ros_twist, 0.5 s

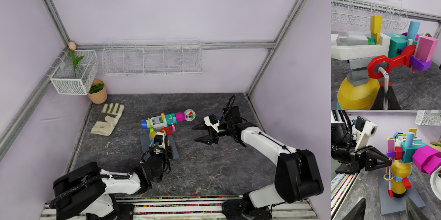R 275 -82 232, -6 98 -17, 100 6 0, 60. L 271 57 212, 97 -23 -3, -23 -97 11, 4. Camera -110 67 878, 63 -2 -77, -2 -100 0

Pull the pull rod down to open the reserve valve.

right_twist: {linear: {x: 0.000, y: 0.000, z: 0.000}, angular: {x: 0.00, y: 0.00, z: 0.00}}
right_gripper: {position: 0.060}
left_twist: {linear: {x: 0.003, y: -0.003, z: -0.035}, angular: {x: 0.22, y: 0.08, z: 0.02}}
left_gripper: {position: 0.000}
